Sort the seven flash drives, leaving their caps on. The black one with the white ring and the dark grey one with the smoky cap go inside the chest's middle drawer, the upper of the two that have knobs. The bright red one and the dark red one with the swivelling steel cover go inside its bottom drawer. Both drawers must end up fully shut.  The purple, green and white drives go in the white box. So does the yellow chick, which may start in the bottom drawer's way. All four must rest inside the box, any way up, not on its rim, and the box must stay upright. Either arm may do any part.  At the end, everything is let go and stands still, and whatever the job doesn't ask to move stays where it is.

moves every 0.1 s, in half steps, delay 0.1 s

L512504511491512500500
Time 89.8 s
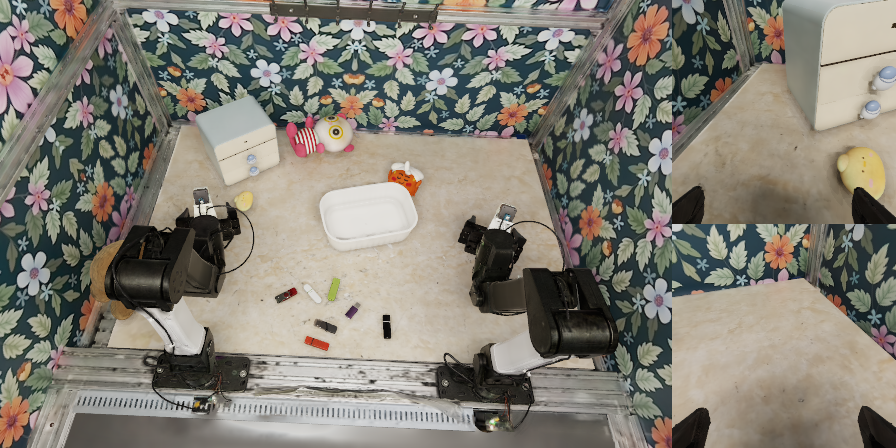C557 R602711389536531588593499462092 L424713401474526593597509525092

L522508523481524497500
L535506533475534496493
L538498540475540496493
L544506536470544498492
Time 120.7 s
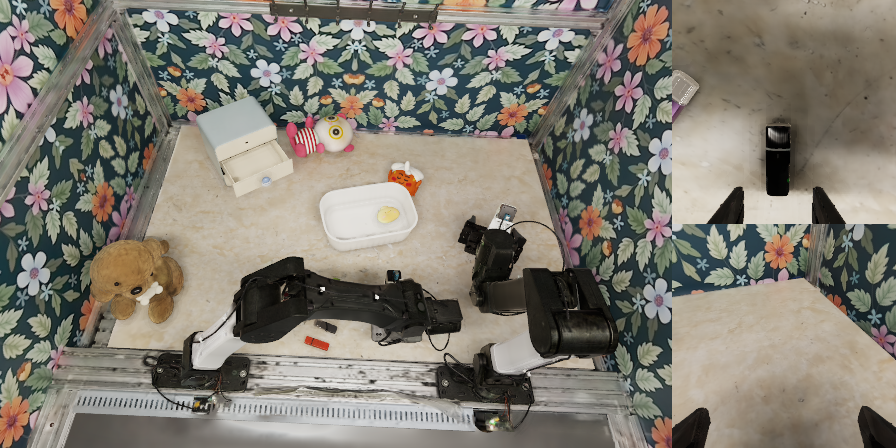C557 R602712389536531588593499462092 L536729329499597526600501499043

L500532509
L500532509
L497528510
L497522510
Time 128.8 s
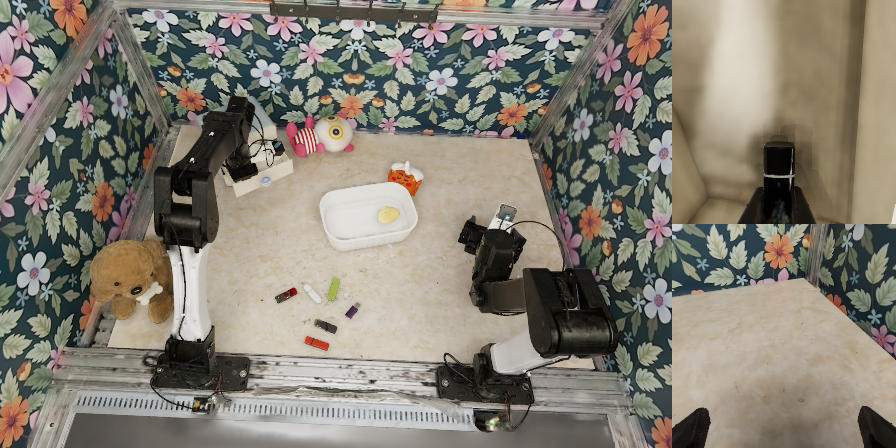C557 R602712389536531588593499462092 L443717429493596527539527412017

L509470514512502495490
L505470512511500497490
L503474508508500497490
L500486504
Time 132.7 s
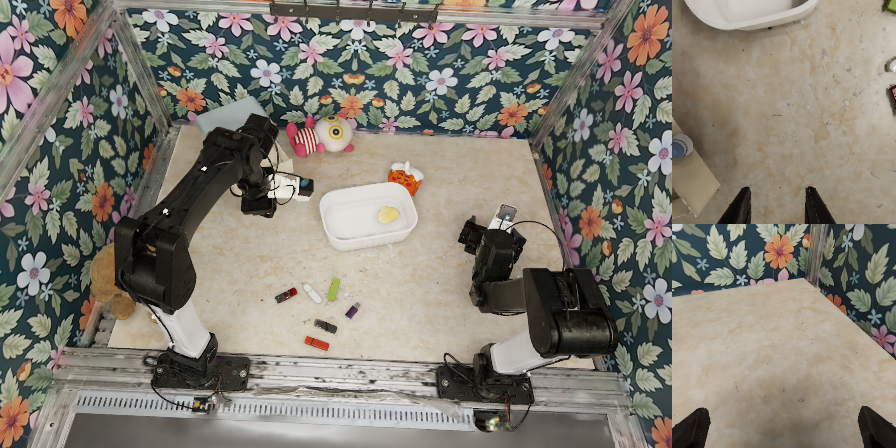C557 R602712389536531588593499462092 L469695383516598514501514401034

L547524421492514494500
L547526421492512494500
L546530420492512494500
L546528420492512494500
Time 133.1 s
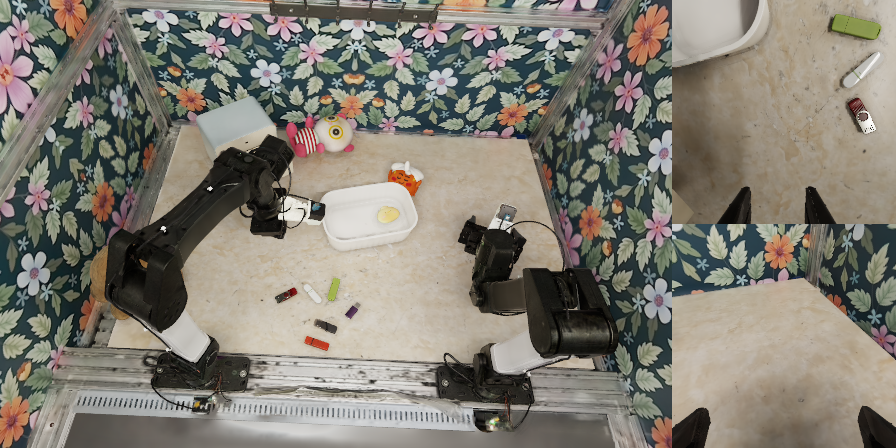C557 R602712389536531588593499462092 L476698370518598510492512401034

L545530422492512494500
L545532422489512495500
L544534424489512495500
L544536424489512495500
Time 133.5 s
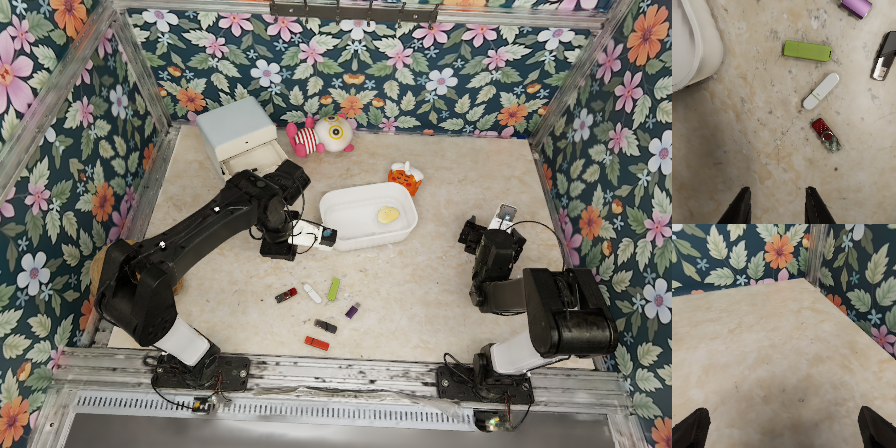C557 R602712389536531588593499462092 L482703359520598505483508402034

L542538423491512495500
L542540423491512495500
L541540424491512495500
L539544428489510495500
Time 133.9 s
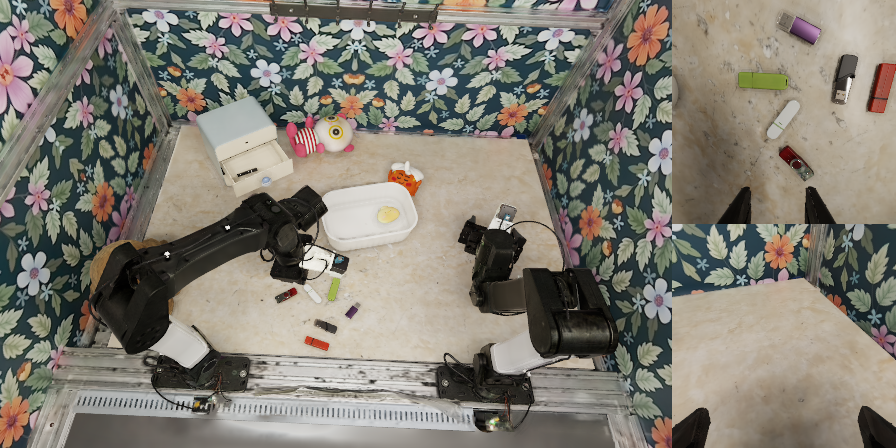C557 R602712389536531588593499462092 L488709347521598500474505403034

L537548432489510495500
L526534450493506496500
L525534456493506496500
L522534462493506496500
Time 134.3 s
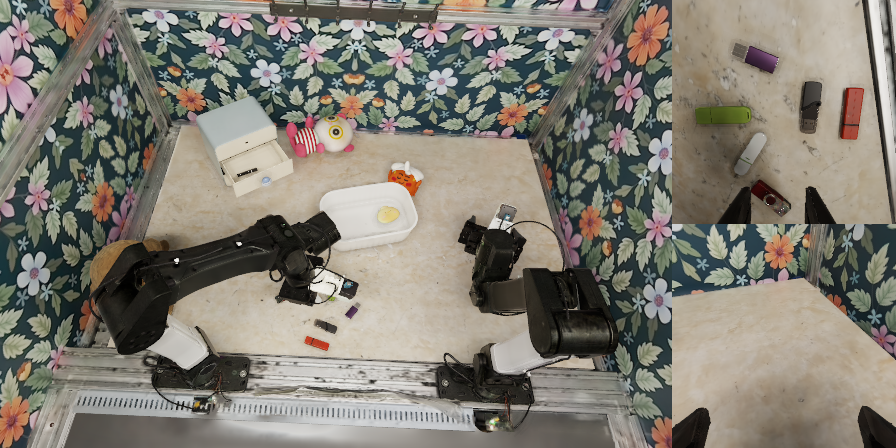C557 R602712389536531588593499462092 L493714339523597496469503405034

L519540458492506498500
L512536463491506500500
L511536470493504501500
L507536472492504503500
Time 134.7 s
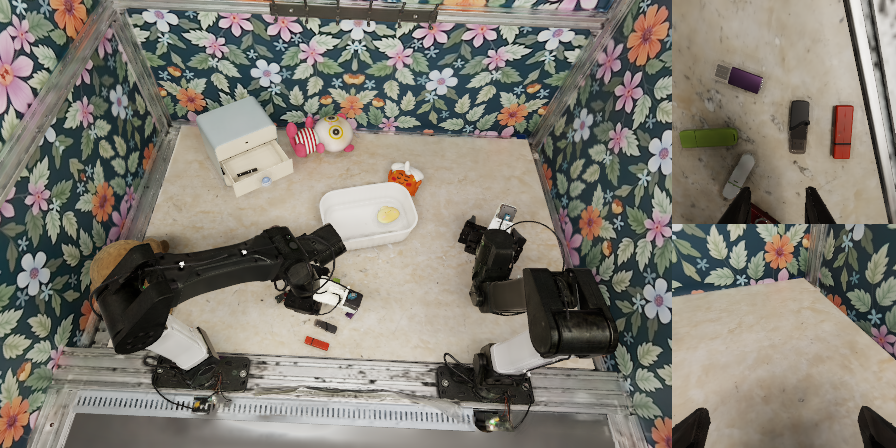C557 R602712389536531588593499462092 L496717335524597494465503406034

L505536473492504503500
L502534474492504503500
L502532474492504503500
L502532474491504504500
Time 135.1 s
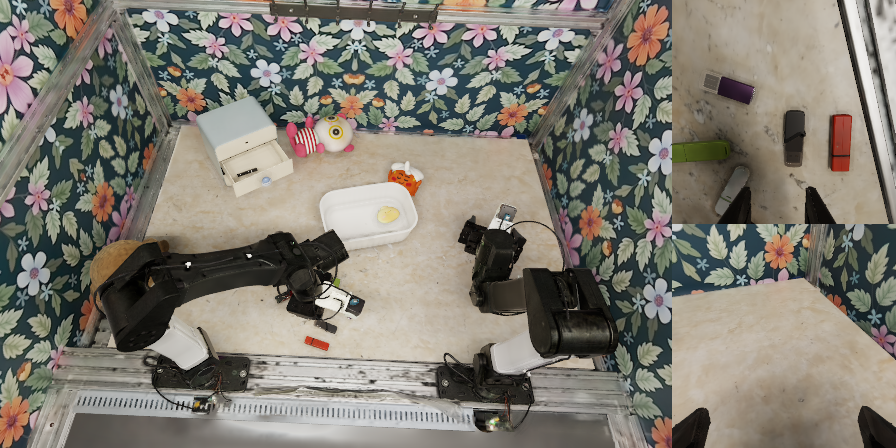C557 R602712389536531588593499462092 L497720334525597493464503407034

L502532474491504504500
L500530478491502504500
L498524479491502504500
L496520482494500504500
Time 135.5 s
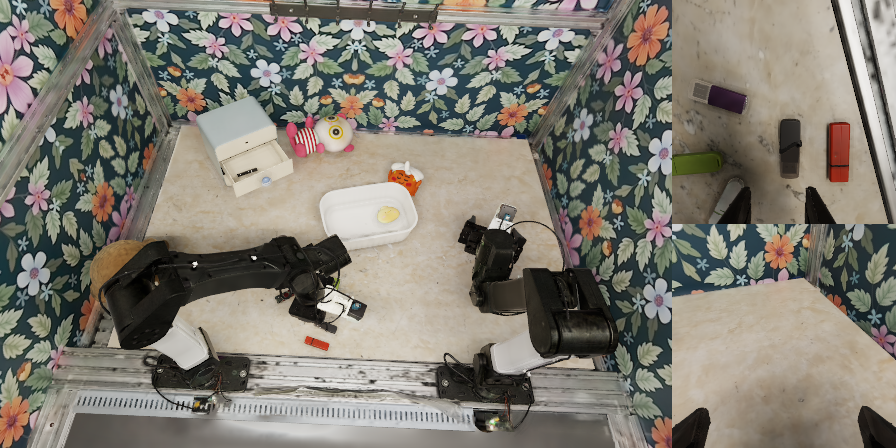C557 R602712389536531588593499462092 L498722333525597492462502407034

L494518481494500504500
L492518480493500505500
L491516482493500505500
L494514486494500504500
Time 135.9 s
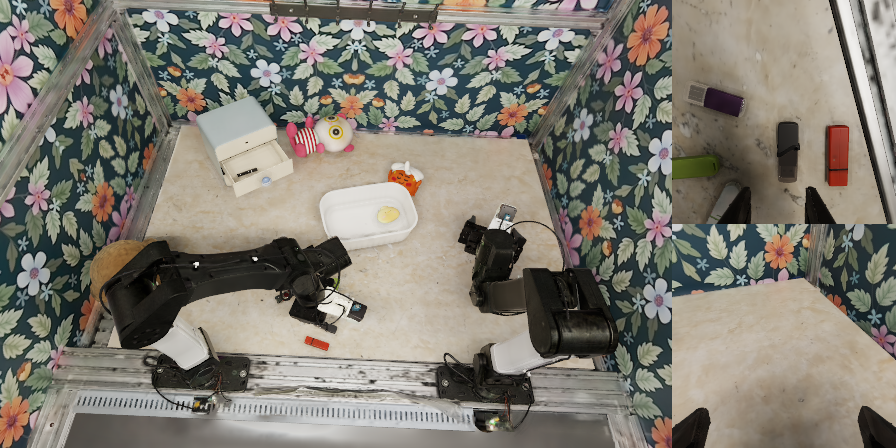C557 R602712389536531588593499462092 L498723331524597491462501407034

L494510490
L496506494
hold
hold
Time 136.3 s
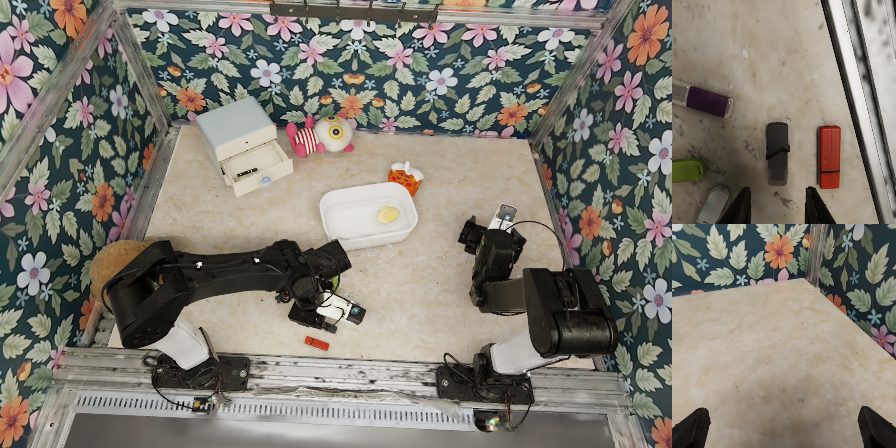C557 R602712389536531588593499462092 L497724330523597489462499407034

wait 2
L507516499
L514528498
L517536497
L515526501
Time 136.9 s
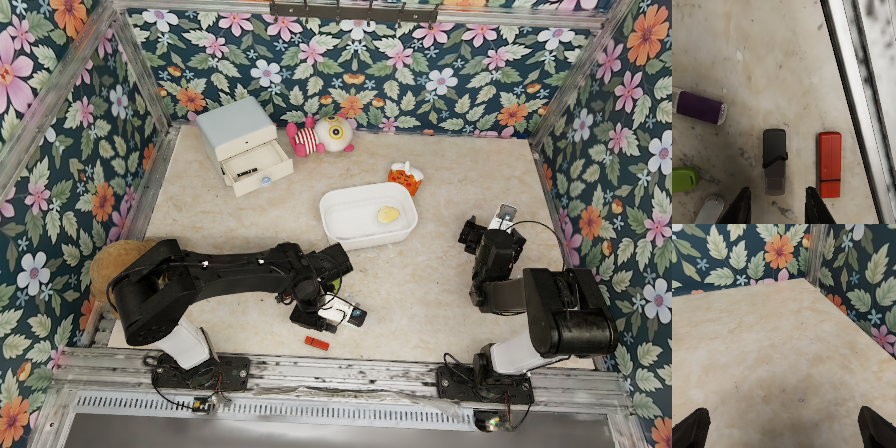C557 R602712389536531588593499462092 L498728329522597488462497408034

L513518505
L512514508
L508516506
L504518505
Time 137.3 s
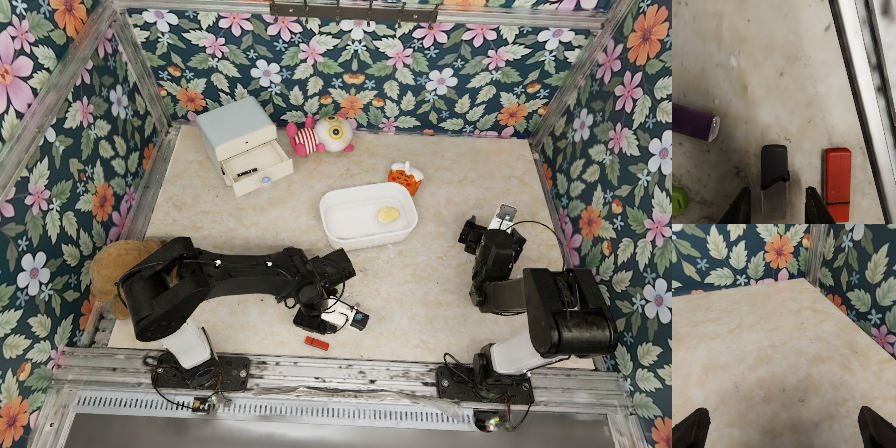C557 R602712389536531588593499462092 L499731329523597488462497407034

L504518505
L504518505503498499500
L506514505
L504506505
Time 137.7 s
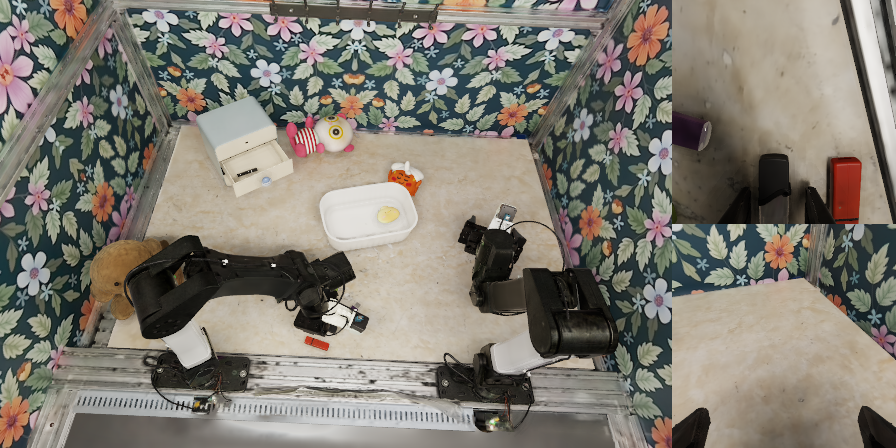C557 R602712389536531588593499462092 L499734329522597488463497407034

L504502505
L504500505
L504500505
L502500505
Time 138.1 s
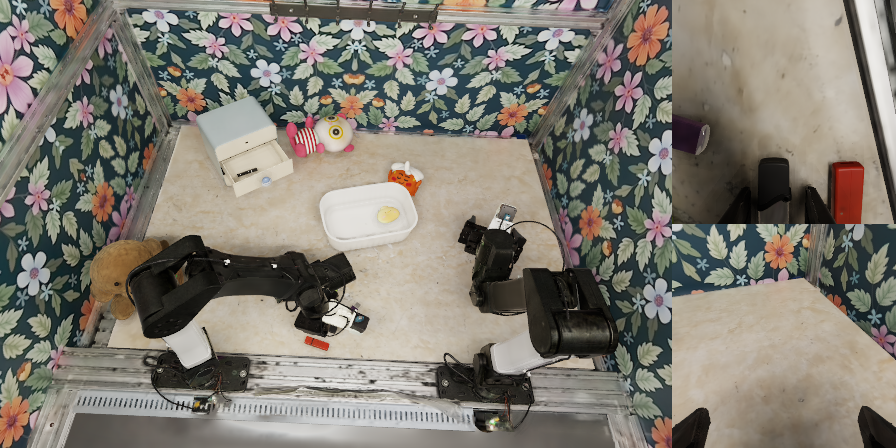C557 R602712389536531588593499462092 L500734329523597488463498407034

L500502504
L498502504
L496502503
L496500503
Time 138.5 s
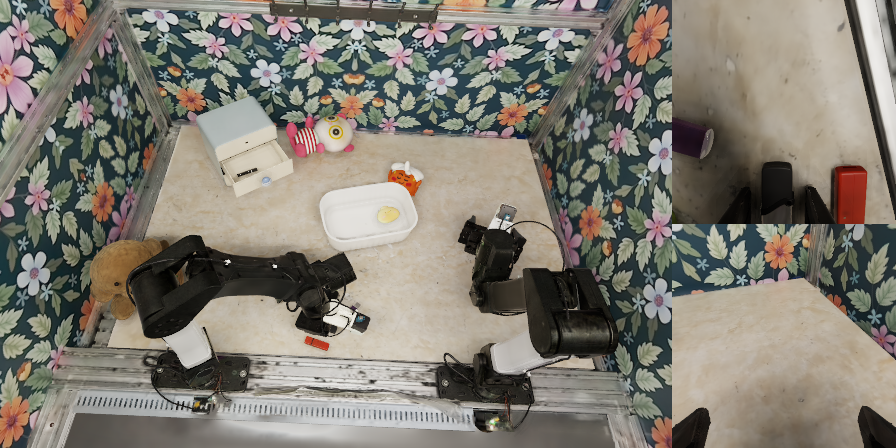C557 R602712389536531588593499462092 L500734329524596489463498407034

L496500503
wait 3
L497500501502500501474
L497500501500500500474
L498500499499500502486
L497498496497500501492
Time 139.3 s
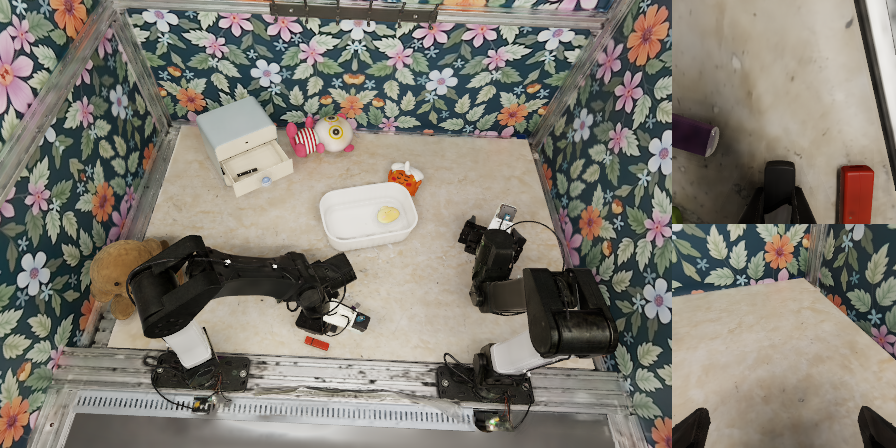C557 R602712389536531588593499462092 L500734330524597490463500407017

L495474504500496500491
L494450512503492499491
L487432534505488498490
L490420555509484496490
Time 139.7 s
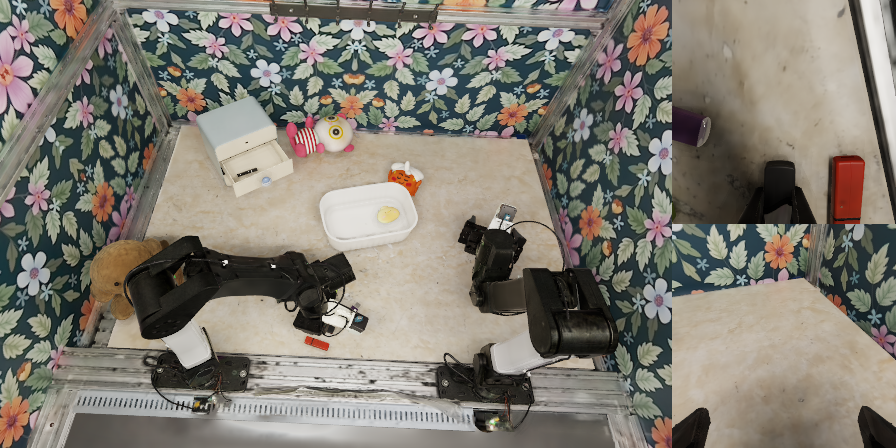C557 R602712389536531588593499462092 L498732330521597490465498407017

L486424576510482494490
L478434578509484496490
L472442576509488496490
L472442576511490497490
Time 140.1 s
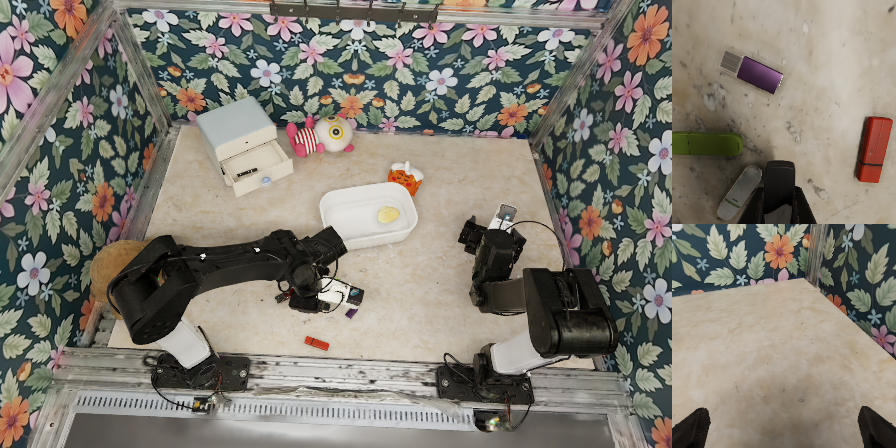C557 R602712389536531588593499462092 L494723342523597496477502403017

L476440578512492495490
L479436579513492496490
L479438581513492496490
L475440579513492496490
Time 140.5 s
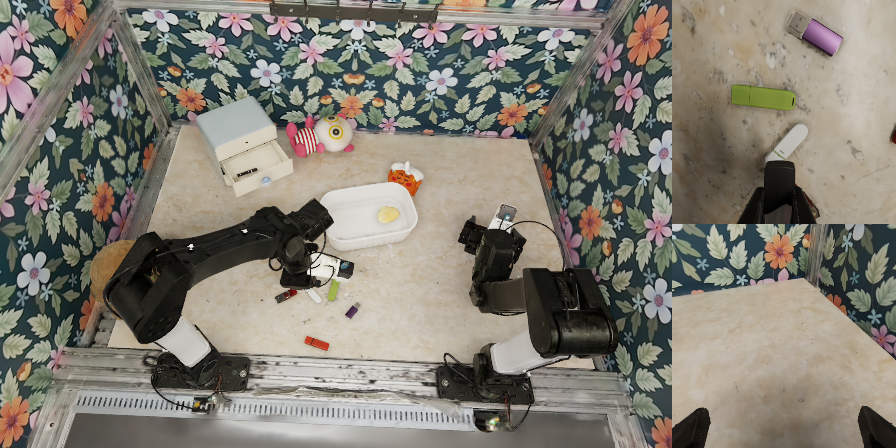C557 R602712389536531588593499462092 L490716354523597502484506401017

L472446580511492497490
L472450580510492498490
L474454581509492500490
L474458581509492500490
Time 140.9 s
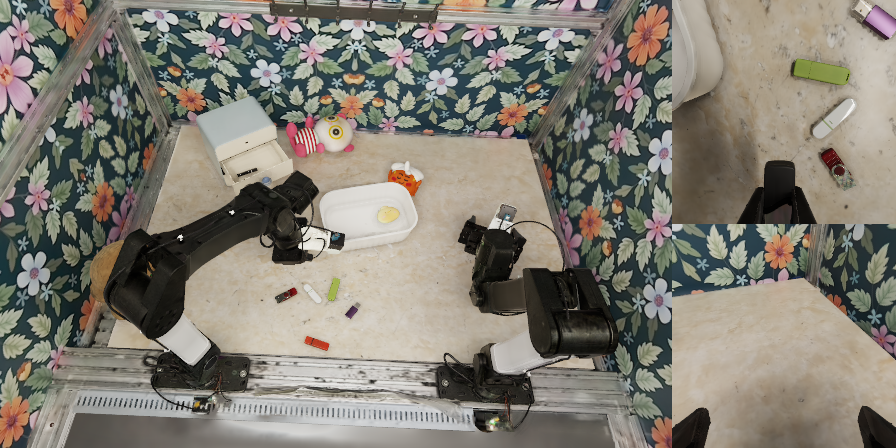C557 R602712389536531588593499462092 L485709367524597509492511401017

L472458580509490500490
L470458581511490501490
L470458584511490501490
L470458584511490501490
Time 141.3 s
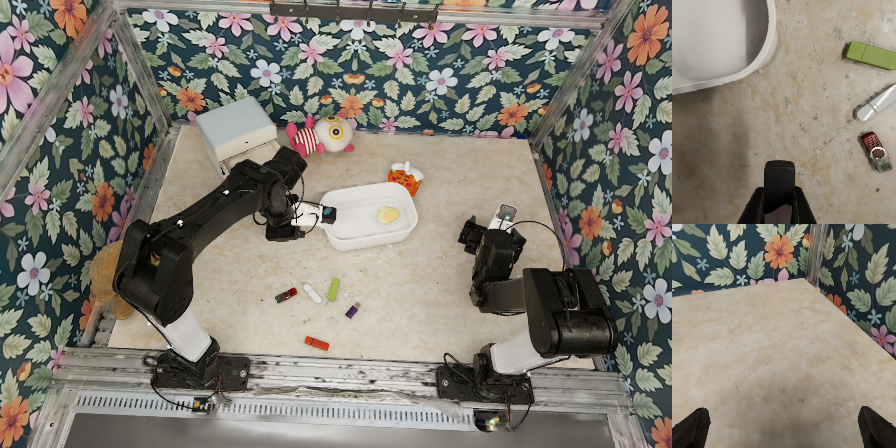C557 R602712389536531588593499462092 L480704379522597514500515401017

L470462586511490501490
L468464585509490500490
L468464585509488500490
L467464586511488501490
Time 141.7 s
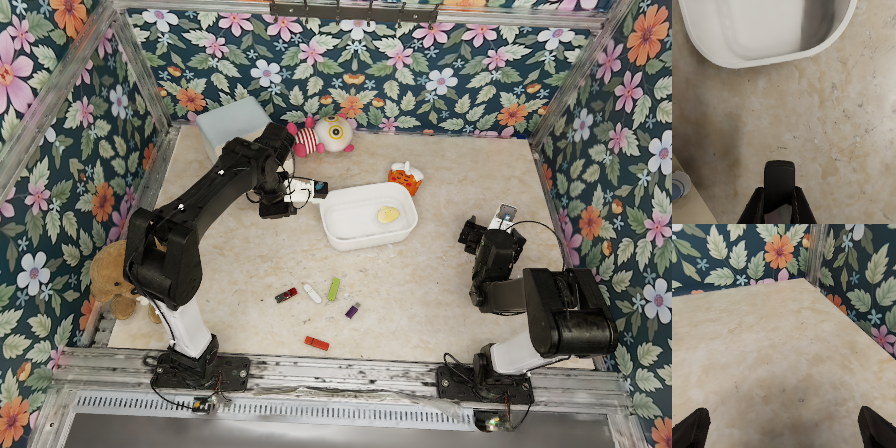C557 R602712389536531588593499462092 L475700392520596519507518402017

L467466586511488501490
L467470586511488501490
L466472588510488503490
L464476587510488503490
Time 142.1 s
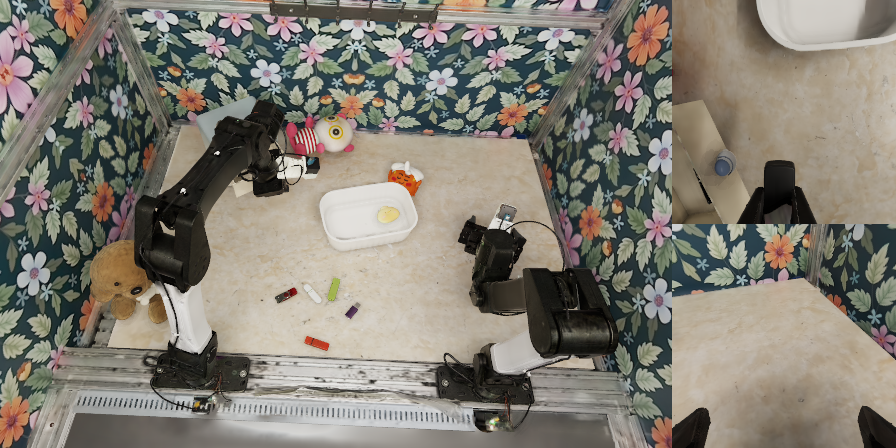C557 R602712389536531588593499462092 L470696405517595525515522404017

L464478587510488503490
L463480585510488503490
L463486585510486503490
L464492583510486503490
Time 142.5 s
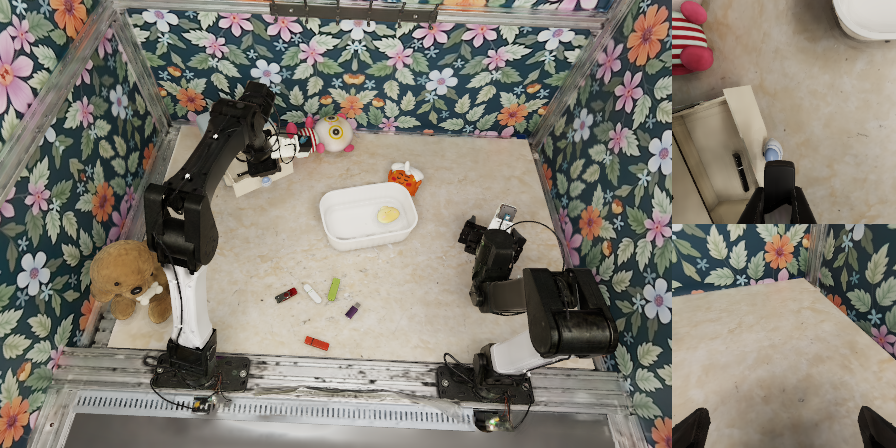C557 R602712389536531588593499462092 L464694419514594530521527406017

L465502581510484503490
L464508578512482504490
L466520575512480504490
L470526572513478505490
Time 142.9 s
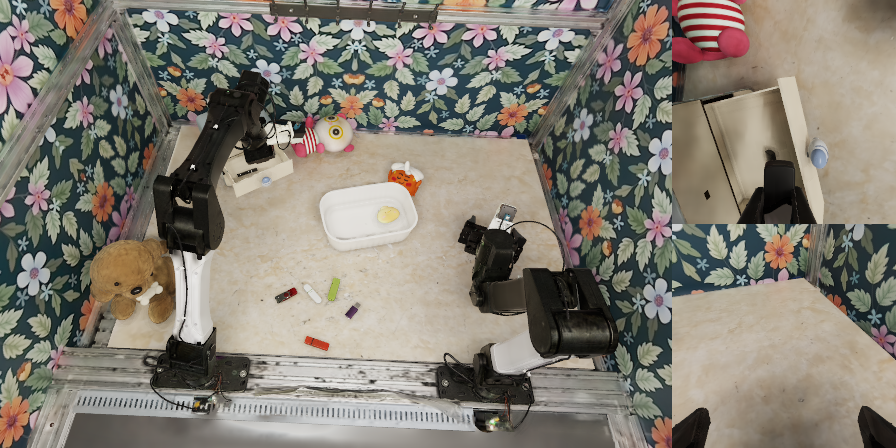C557 R602712389536531588593499462092 L459697429509594533528529408017

L474536568516478504490
L480540562519480503490
L486526549518484500490
L489528539515488501490
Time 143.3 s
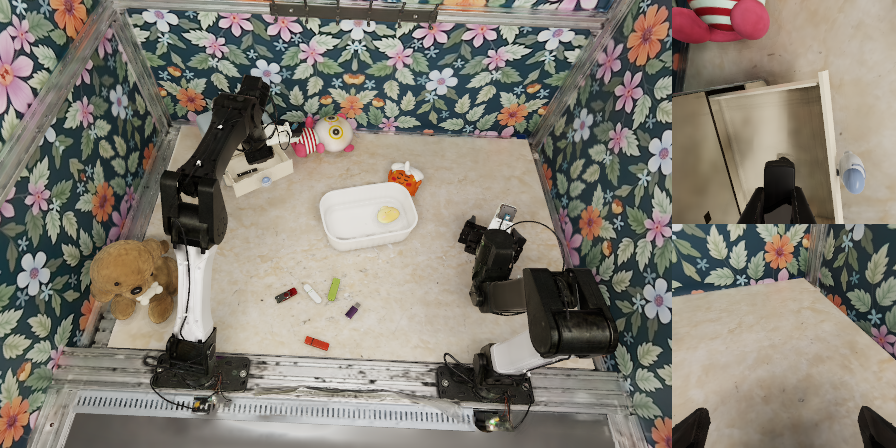C557 R602712389536531588593499462092 L457705434503593535534532412017

L492524537516490499490
L493528530513490500490
L494518529512492499490
L498506530514494498490
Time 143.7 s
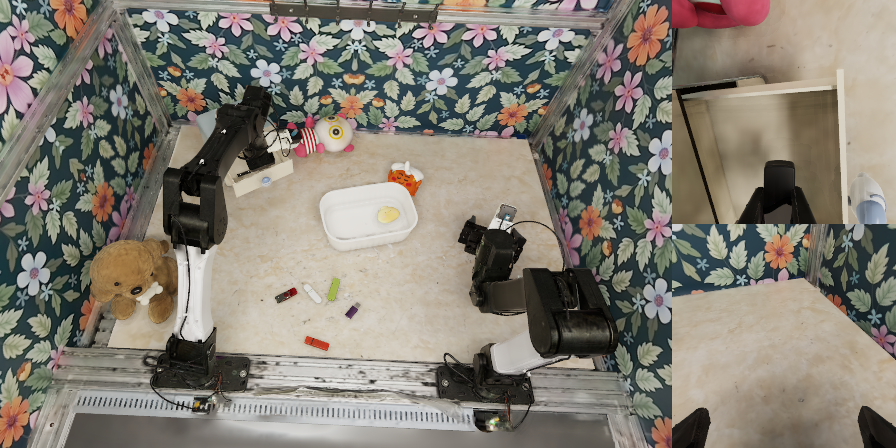C557 R602712389536531588593499462092 L456711435500593536537534413017

L501504530513496497490
L500510522511498497490
L501510521510498498490
L501512521510498498490
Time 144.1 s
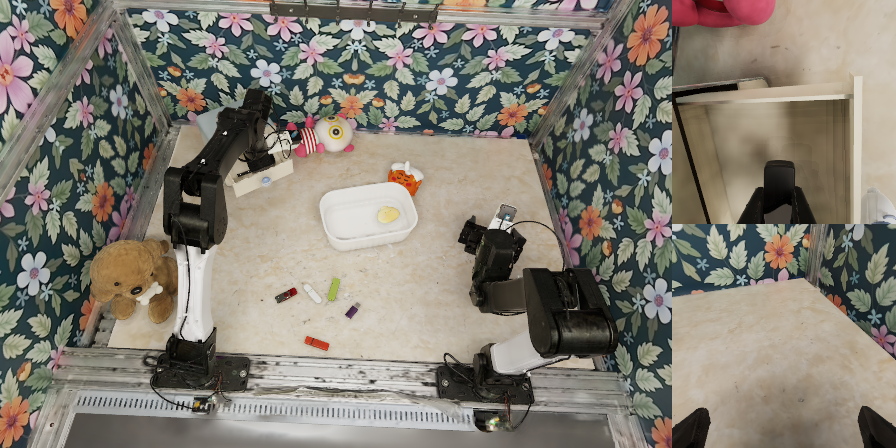C557 R602712389536531588593499462092 L456713436500593538538535414017

L501506521510498498490
L502498523511498497490
L502494521511498497490
L502492521511498497490
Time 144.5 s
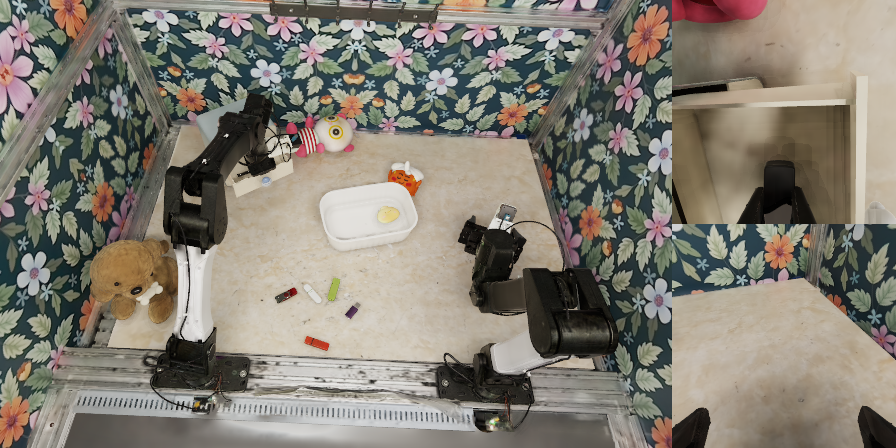C557 R602712389536531588593499462092 L456715436500592539538536415017

L502492519508498497490
L502490519508498497490
L502490519508498497490
L501490516508498497490
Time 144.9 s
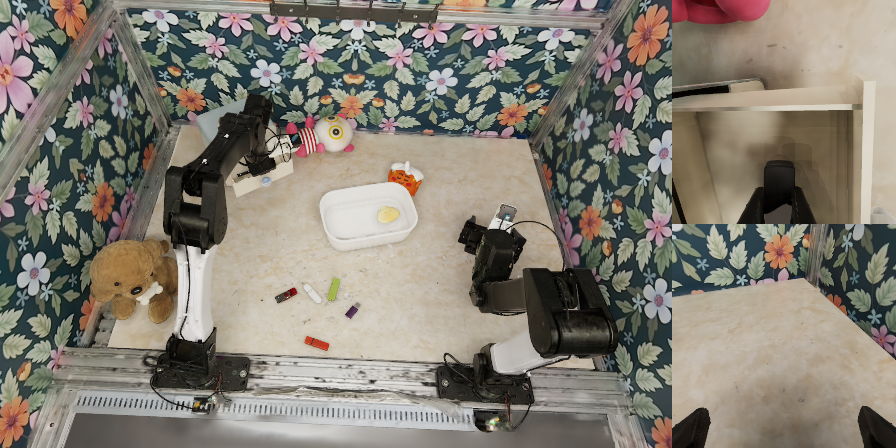C557 R602712389536531588593499462092 L456715437500592539538536415017

L500492513507500499490
L500494509
L497496505
hold
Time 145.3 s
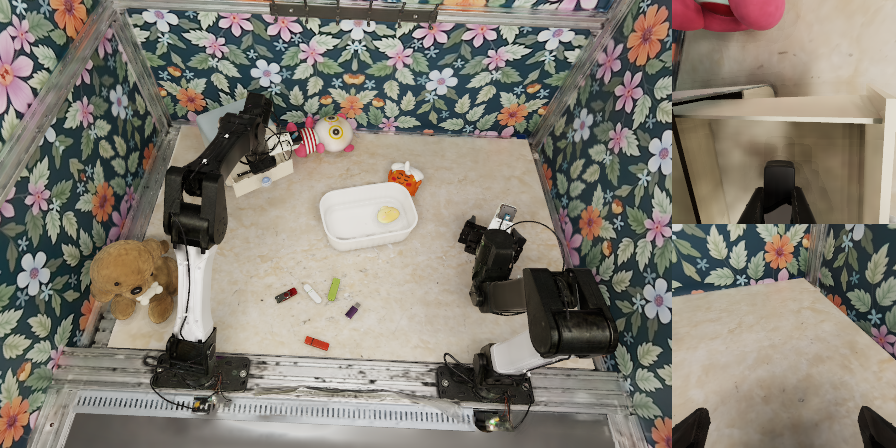C557 R602712389536531588593499462092 L456714439501591542539539416017

hold
hold
R478502486494502504500 L498498499500500500514
R456506475487504504500 L498498499500500500514
